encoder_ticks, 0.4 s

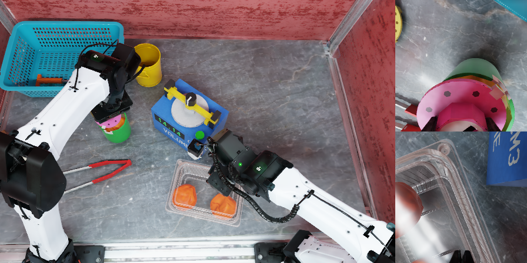R joints 44 78 54 -44 -4 -11, 211 -88 105, 23 29 -93, 83 -55 3, 0. L joints -22 115 103 -77 -16 -56, 376 204 126, 10 27 -96, 57 -81 -17, 36. Camera 13 2 851, 39 -6 -92, -2 -100 6
2552,2933,2658,1551,2007,1922,0,1798,3362,3222,1170,1862,1409,36

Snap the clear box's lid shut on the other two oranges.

2541,2923,2739,1417,1988,1916,0,1798,3362,3222,1170,1862,1409,33
